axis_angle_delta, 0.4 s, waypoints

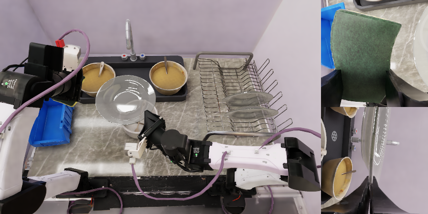R 200 42 272, 69 71 -16, 12 10 99, 4. L 252 291 349, 68 12 -73, -8 -97 -23, 53. Camera -121 9 860, 51 -3 -86, -2 -100 2

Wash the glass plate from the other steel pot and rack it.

right position: 0.2 0.0 0.4; rotation: 0.90 0.44 -0.09 26.0; gripper: 0.0
left position: 0.6 1.0 -0.2; rotation: 0.06 0.23 -0.97 2.8; gripper: 3.0
